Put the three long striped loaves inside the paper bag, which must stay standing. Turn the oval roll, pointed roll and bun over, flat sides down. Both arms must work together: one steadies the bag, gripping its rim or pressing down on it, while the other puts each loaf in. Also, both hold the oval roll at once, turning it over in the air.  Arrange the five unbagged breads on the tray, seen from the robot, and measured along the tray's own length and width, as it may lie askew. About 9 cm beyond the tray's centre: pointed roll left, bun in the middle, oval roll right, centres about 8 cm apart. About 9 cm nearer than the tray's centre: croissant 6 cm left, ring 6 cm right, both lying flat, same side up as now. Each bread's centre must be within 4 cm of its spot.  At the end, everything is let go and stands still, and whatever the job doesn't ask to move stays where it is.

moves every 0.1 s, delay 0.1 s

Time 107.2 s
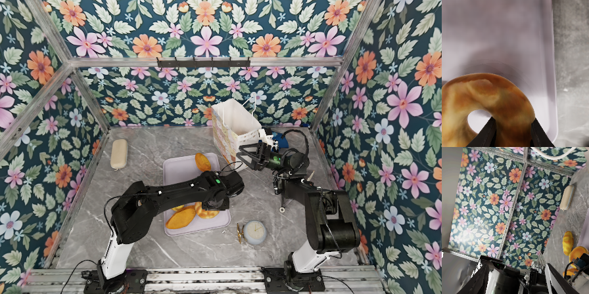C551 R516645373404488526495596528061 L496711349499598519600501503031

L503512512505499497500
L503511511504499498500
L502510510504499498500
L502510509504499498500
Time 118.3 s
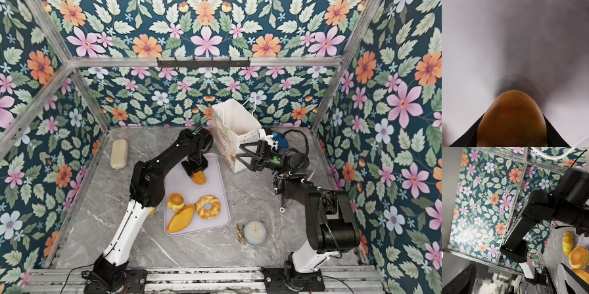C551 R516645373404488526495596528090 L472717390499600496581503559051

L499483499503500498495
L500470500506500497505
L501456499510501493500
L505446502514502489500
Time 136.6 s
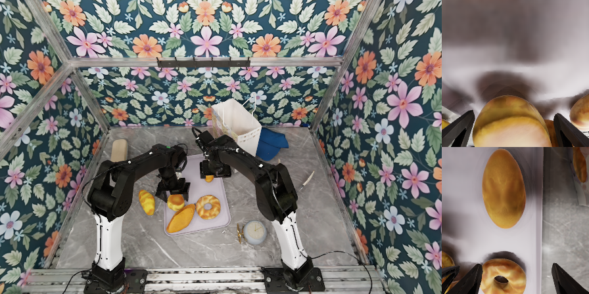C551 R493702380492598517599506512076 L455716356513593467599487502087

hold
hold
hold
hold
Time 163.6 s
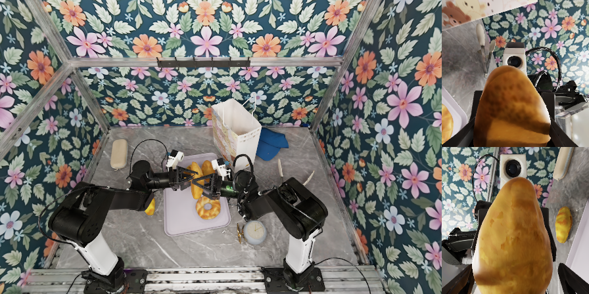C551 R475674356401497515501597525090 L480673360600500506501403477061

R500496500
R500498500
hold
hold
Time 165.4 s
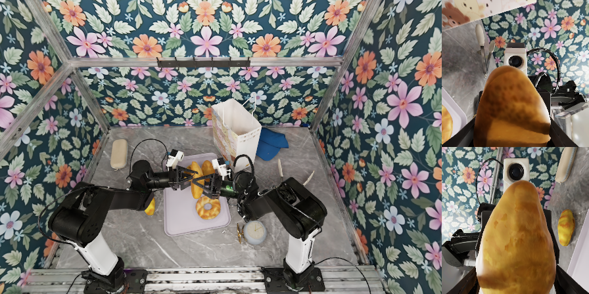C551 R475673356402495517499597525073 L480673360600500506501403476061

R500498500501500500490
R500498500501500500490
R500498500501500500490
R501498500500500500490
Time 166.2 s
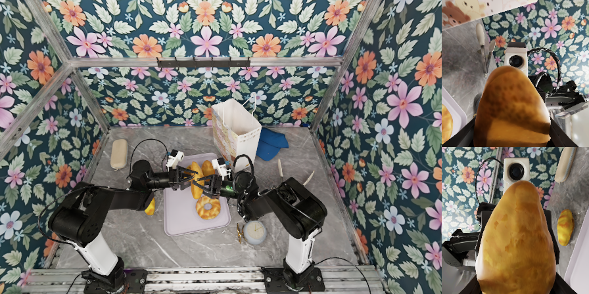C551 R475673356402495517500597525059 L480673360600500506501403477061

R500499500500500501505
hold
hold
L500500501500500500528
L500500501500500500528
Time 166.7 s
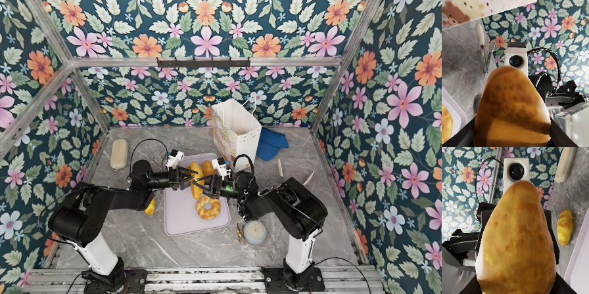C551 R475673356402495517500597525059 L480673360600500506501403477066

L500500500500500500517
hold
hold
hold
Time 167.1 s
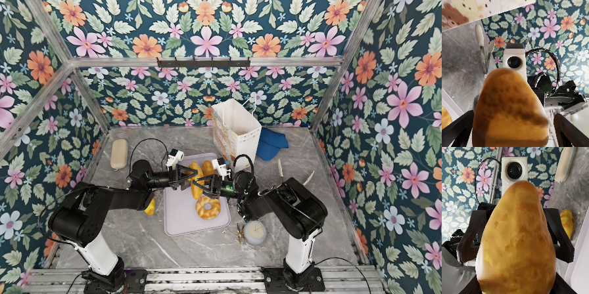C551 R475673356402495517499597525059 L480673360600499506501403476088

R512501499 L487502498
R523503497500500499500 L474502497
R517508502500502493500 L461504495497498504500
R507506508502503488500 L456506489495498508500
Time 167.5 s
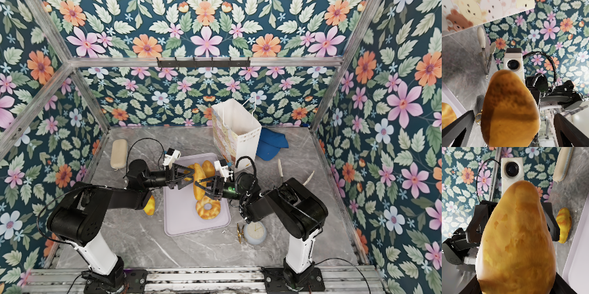C551 R479675356402496518501597523059 L475673362600500508502403476088

R498501507504502488500 L469504486495500508500
R488506513504504484500 L473511485491499512500
R480514518502507479500 L474523486485497517500
R474519522502508475500 L469525487481495521500
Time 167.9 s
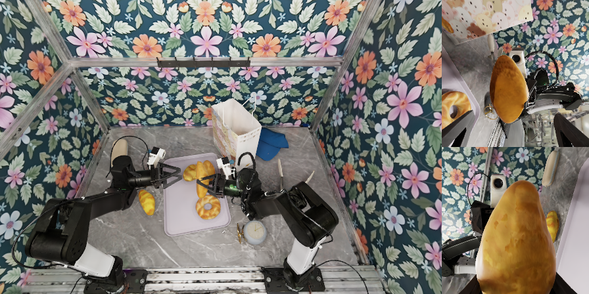C551 R478676359403506522512596525059 L464671361599508514511403476088

R474521523502510472500 L464524487481493523500
R477524524502511471500 L461528484478491525500
R479527524501511469500 L459531479476490527500
R481531525500511469500 L458530476476490528500
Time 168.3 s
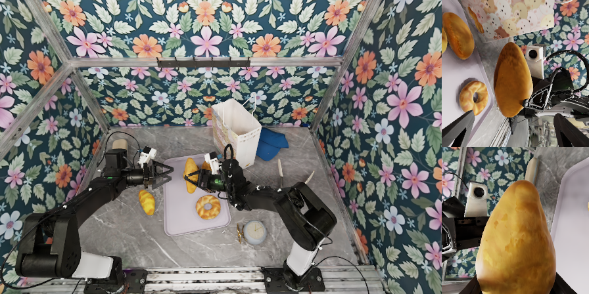C551 R468678365408526530534590527059 L454673362594526521529405487088

R482537525499512467500 L459527473477492527500
R484540523498512467500 L462526472478493525500
R484539521498512467500 L463524472478493524500
R485534522499511468500 L464522474478492524500
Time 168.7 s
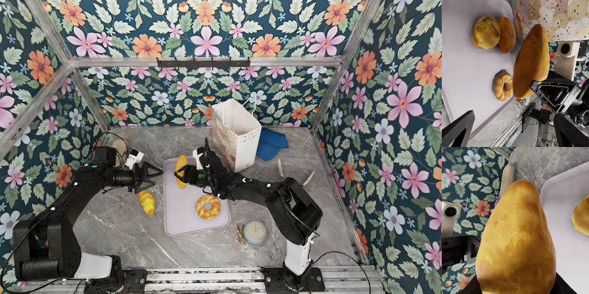C551 R459684373422548540559577523059 L441678360581552525552415506088

R486532522499511468500 L464521475479492524500
R488531521499511467500 L465520476479492524500
R490531520499511467500 L465521476479491523500
R492534518499511466500 L467522476479490523500
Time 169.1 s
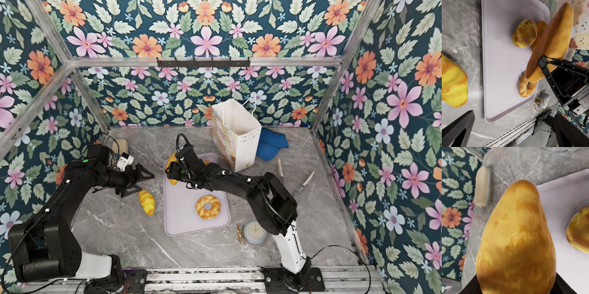C551 R449691381441565548579559516059 L430682358565572524569431522088

R494538517498511466500 L468523476479490523500
R500546514496509468500 L472523476479489522500
R506553510495508470500 L476522477479489521500
R514548504494506475500 L482519479482491517500
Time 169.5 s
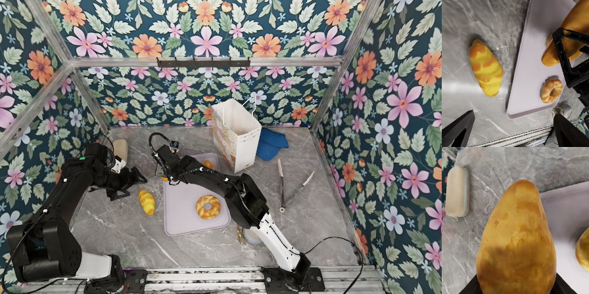C551 R440699388462576553591539510059 L421686355545587520579451536088

R518545500494504480500 L486521478482491517500
R518538497494502484500 L488521477482491517500
R513528498495501489500 L491520478483491515500
R509518499497501492500 L494522476483491515500
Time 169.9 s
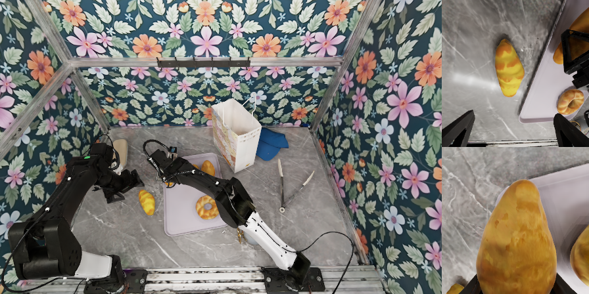C551 R441712390476583551597525505059 L417690353529595514583468546088

R509511498498501493500 L496522475484491514500
R510507498498501494500 L497523473484491513500
R508505498498500495500 L496523473484491512500
R508506498498500495500 L495520476486493509500
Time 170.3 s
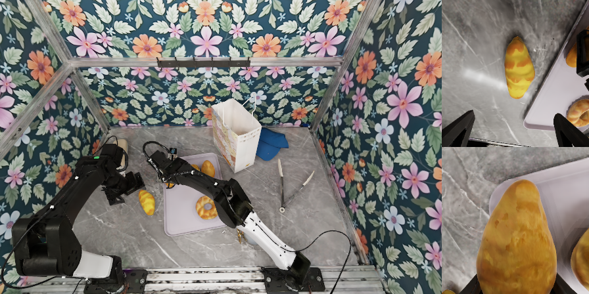C551 R442714390478584550597523504059 L417693351517598509583480552088

R508506498498500495500 L497518477487494508500
R507506498499500496500 L498517477488495508500
R506506499499500497500 L500518476487495508500
R504505499 L499519476487495508500
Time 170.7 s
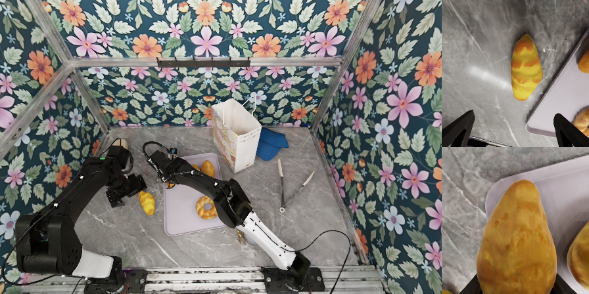C551 R443714390480585550598521504059 L417695350511599506582487556088

R503504499 L497517477488495507500
R503504499 L496514478489496506500
R502504500 L496512480490497505500
R501502500 L496511481490498504500
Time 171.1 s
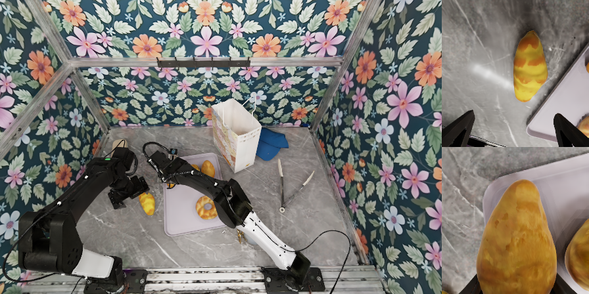C551 R443715389482585549598519504059 L418697349508600504581491559088

L496511480490498504500
L496511480490499504500
L497509482491499503500
L498505486493499502500
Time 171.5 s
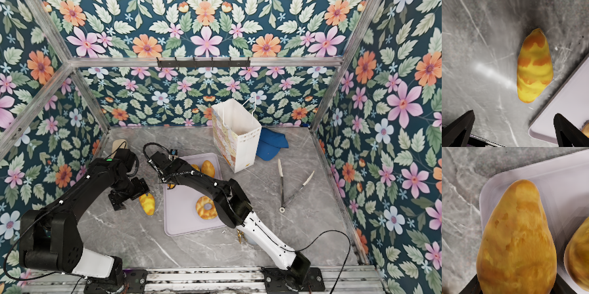C551 R444716389482585549598518504059 L418699347506600501580495560088

L498502491496499501500
L499500495
L500500498
hold
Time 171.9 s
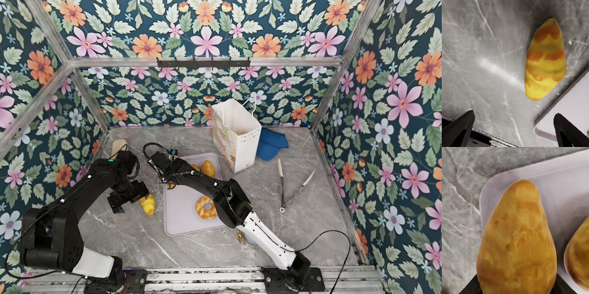C551 R444716389482585549598518504059 L417700344504600496580499561088

hold
hold
R499498501500500500522 L501499501500501500495
R499499500500500500522 L501499501500500500495
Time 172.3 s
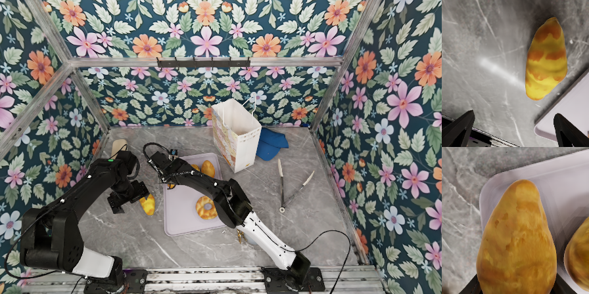C551 R444716389482585549598519504062 L417700344504600496580499561087

R500499500500500500514 L500499501500500500495
R502503499
R502504499
R502503498
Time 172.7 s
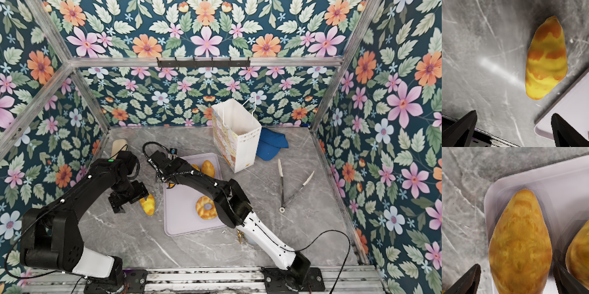C551 R443715390481585550598520504080 L417700344504600495580499560082

R502503498
R502503499
R504494493 L500499502
R506484488 L500499502
R512469484500501500500 L500499502
R514448483501502502500 L500499502
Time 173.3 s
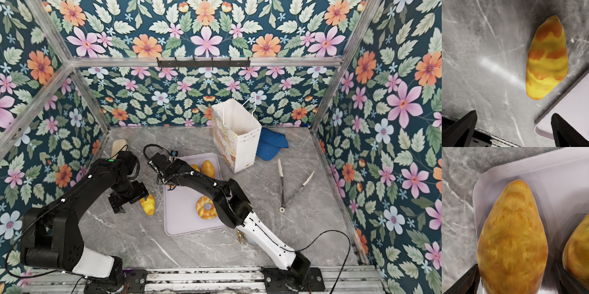C551 R445718388484587548599516504080 L417700344504600495580500560082

R510445488502502504500
R515447502504506506500 L504503510501502500500
R525458512504509506500 L508508519501504500500
R528470515503510504500 L509509522502504500500
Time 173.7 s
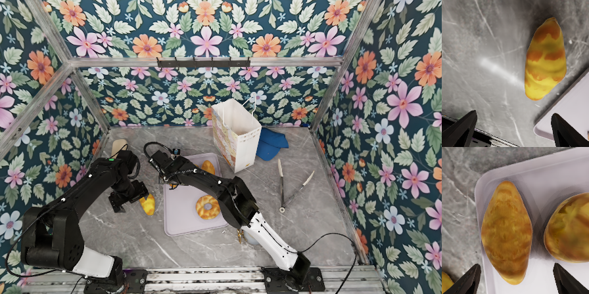C551 R450710384486587547599515503080 L417700345504600495580500560082

R526473520503511505500 L511516527503506500500
R521472522504510506500 L512519530504506500500
R515471516505508506500 L511519529504506500500
R507469510505505506500 L508522522503505500500
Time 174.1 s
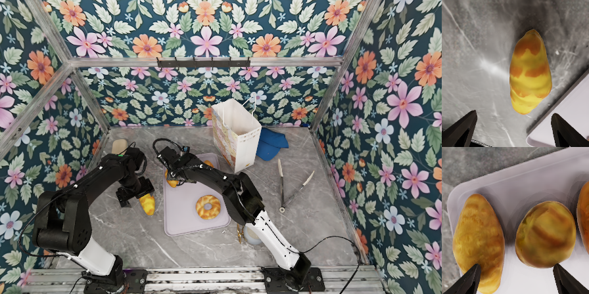C551 R459711389492588546599512494080 L420706352504600494582500557082

R500468507505503507500 L505520514504504499500
R497468505505502507500 L503519509504503499500
R497469505505502507500 L502518504503503500500
R498469505505502507500 L502518500
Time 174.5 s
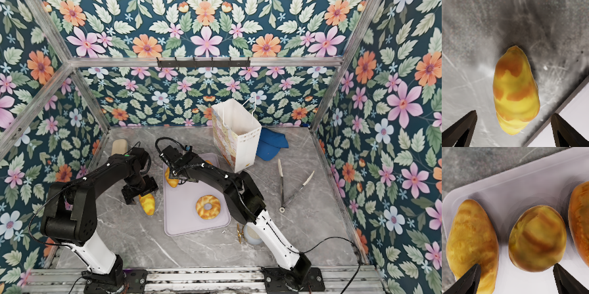C551 R461711390493588547599512492080 L422711357504600497583498556082

R498469505505502507500 L501517499
R497472505504502506500 L501516498
R498480504503502504500 L501516497
R499493503 L501516497
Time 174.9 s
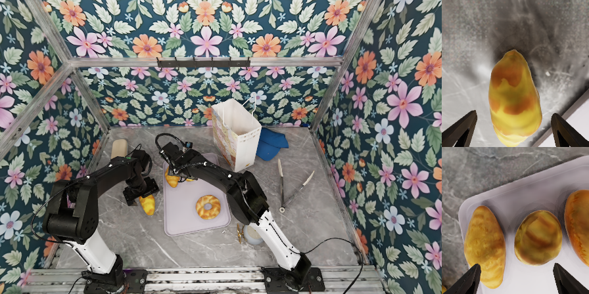C551 R460704390489586550598517492080 L422714357504600497583498556082

L501516496
L501513496
R500502501 L501510496
R500504500 L501508496
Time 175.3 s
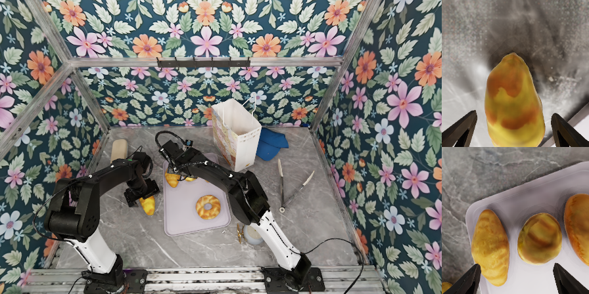C551 R460701391488585551598520491080 L422717357504600497583498556082

R501506499 L501507495
R501506499 L501507495
R501508498 L501507494
R501508498 L501505495
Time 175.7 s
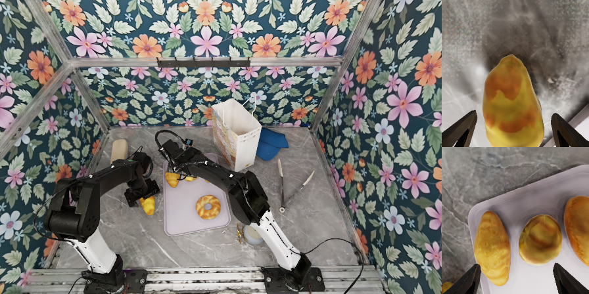C551 R460700391488585552598520491080 L422718357504600498583498555082

R501507499 L500503497
R500507499
R500507499
R500507499
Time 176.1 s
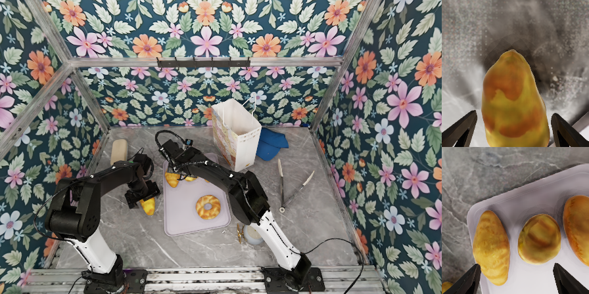C551 R460701391488585551598519491080 L422719356504600497584498554082

R500505499
R500503500
hold
hold
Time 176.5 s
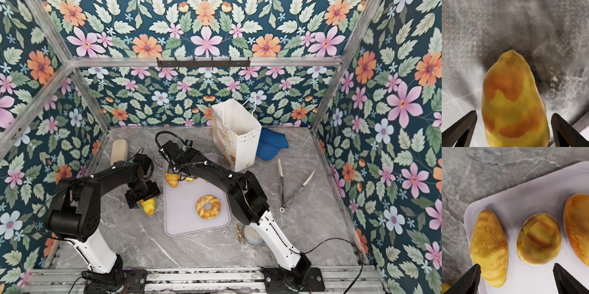C551 R460702391489585551598518490080 L422719356504600497584498554082

hold
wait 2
L500500500500500500495
L500500500500500500495
L500500500500500500490
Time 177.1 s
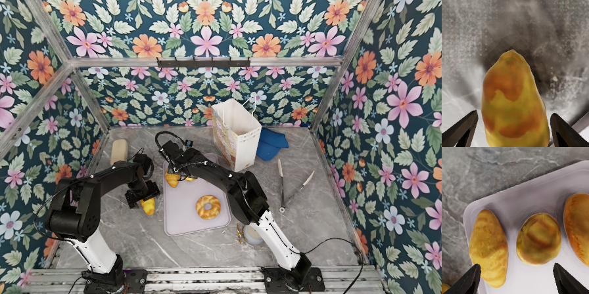C551 R460702391489585551598518490080 L422719356504600497584498554079

L500500501500500500490
L500500501500500500490
L500500500500500500490
L500500501500500500490
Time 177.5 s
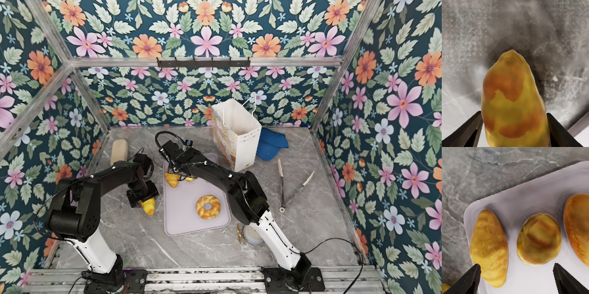C551 R460702391489585551598518490080 L422719356504600497584498554065

L500500501500500500490
L500500501500500500490
L500500501500500500490
L500500501500500500490
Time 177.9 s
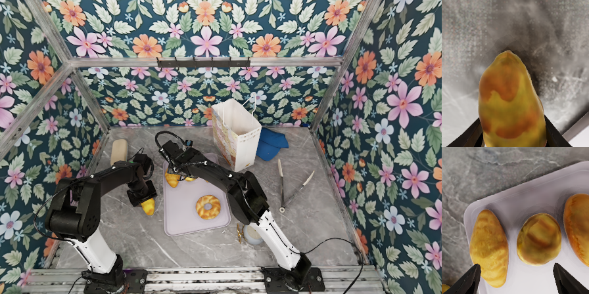C551 R460702391489585551598518490080 L422719356504600497584498554052

L500499501500500499490
L500499501500500499490
L500499501500500500495
L501499501500500500495
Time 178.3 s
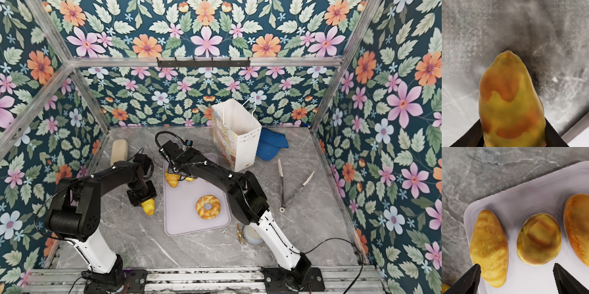C551 R460702391489585551598518490080 L422719356504600497584498554049

R512497494500496499500 L501486501500499499495
R523494489499493498500 L500474500500499499505
R535489483499489496500 L506464499
R536470484501486500500 L512459496
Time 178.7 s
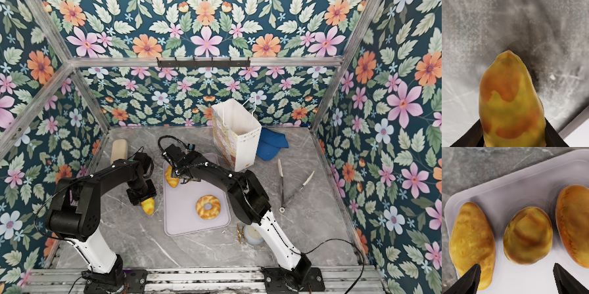C551 R466708388494588547599511492080 L422717357504600496584499554049

R531457486503485503500 L515457493
R529456485503483504500 L526467488
R528464483502483502500 L534478485
R531474480500482500500 L540486482500497499500
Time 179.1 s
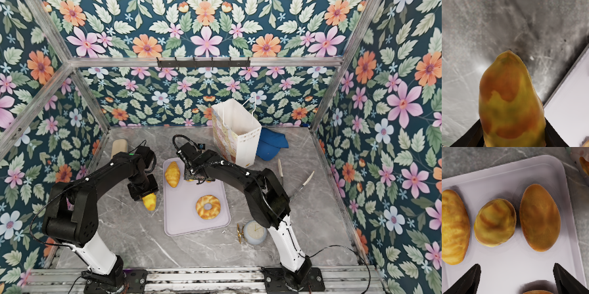C551 R479701384492589545600508502080 L428708356504600497586499552049

R533477478499482499500 L542489484501495499500
R534477477499482499500 L541489487502494499500
R534476477500482499500 L541489489502493499500
R534476476499482499500 L541491490502493499500
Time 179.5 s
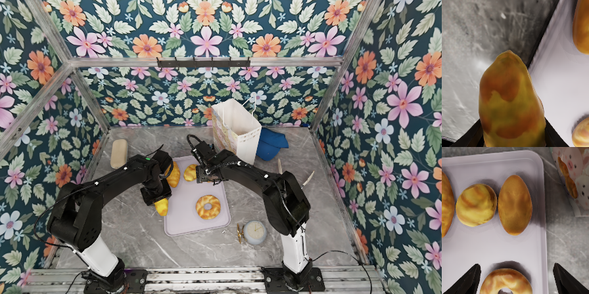C551 R491697379490590542599504515080 L442707350503600495587500550049

R536479474498481498500 L540495490501493499500
R537482473497481498500 L538501489500493500500
R537484472497481497500 L528510491500493500500
R532486473497483497500 L519515495500494500500
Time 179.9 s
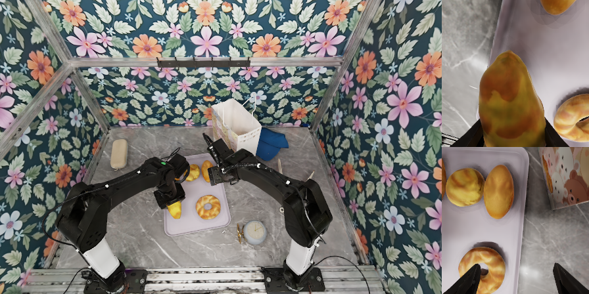C551 R503692374487591540596501528080 L455706347504600496586499551049

R526488475497484498500 L512516499501494499500
R521490477497486499500 L508517499501495500500
R517493479497488499500 L506515497500496500500
R514494481498490500500 L504514497
